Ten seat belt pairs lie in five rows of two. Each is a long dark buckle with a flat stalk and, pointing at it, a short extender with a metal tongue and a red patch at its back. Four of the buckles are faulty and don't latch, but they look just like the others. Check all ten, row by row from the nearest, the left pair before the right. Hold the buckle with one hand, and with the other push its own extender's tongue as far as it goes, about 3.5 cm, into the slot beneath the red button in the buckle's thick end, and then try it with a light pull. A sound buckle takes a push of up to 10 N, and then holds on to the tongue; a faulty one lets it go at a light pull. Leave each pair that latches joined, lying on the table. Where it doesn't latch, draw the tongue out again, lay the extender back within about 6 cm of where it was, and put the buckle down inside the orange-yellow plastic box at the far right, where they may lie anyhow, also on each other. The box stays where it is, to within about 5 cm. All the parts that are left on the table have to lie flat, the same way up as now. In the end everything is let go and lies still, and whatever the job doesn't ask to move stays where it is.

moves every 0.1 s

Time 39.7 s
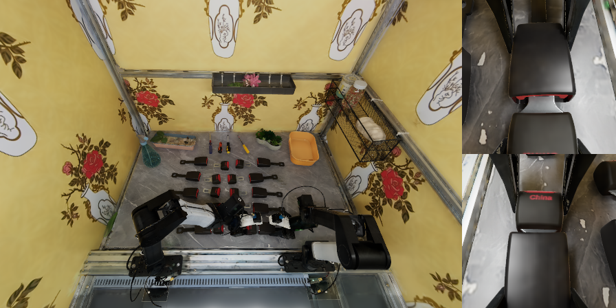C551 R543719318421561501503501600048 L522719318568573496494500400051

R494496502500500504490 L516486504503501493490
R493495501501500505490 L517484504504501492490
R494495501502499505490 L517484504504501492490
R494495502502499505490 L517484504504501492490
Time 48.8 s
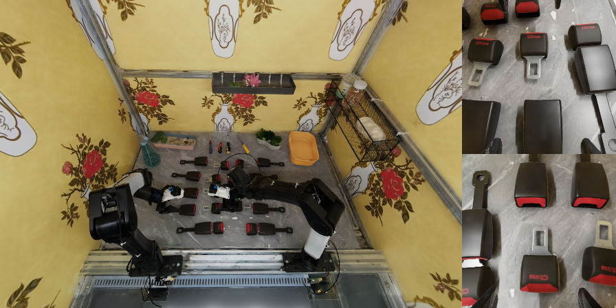C551 R486704343434575500503503600065 L445703340576565499496503400065

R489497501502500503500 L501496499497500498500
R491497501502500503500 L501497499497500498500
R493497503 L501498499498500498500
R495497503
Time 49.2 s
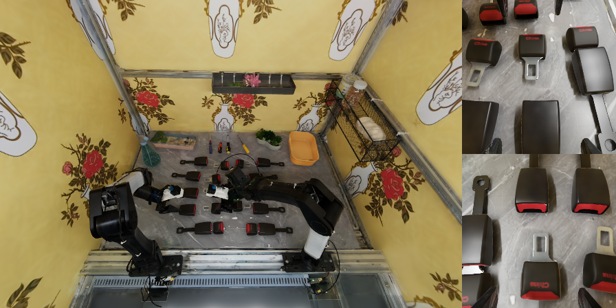C551 R484704342433574500503502600065 L445703340576565498496501400065

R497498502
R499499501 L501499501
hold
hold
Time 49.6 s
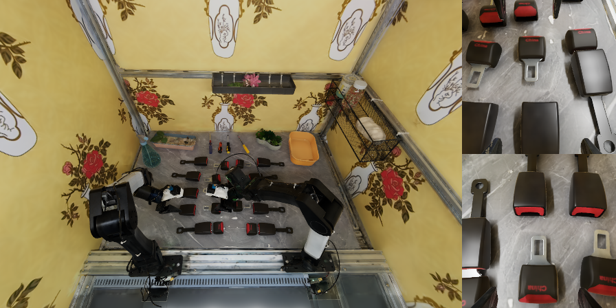C551 R483704343432574501503501600065 L445702340577564497496500400065

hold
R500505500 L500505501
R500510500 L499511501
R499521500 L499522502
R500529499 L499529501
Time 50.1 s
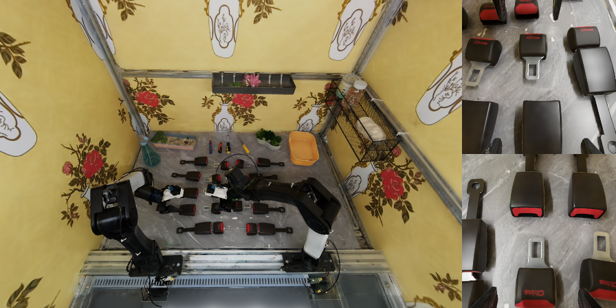C551 R482706344432573502503500600065 L445705340577563497497499400065

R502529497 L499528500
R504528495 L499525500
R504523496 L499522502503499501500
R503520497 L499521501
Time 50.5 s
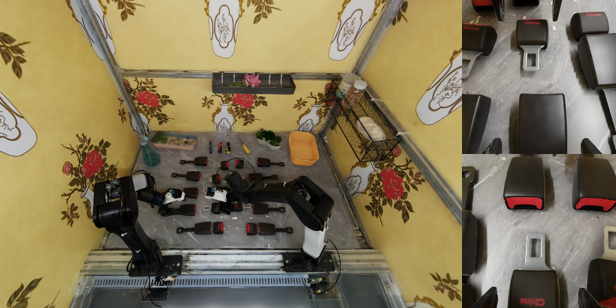C551 R482713344432573502503501600065 L445712340577563497497499400065

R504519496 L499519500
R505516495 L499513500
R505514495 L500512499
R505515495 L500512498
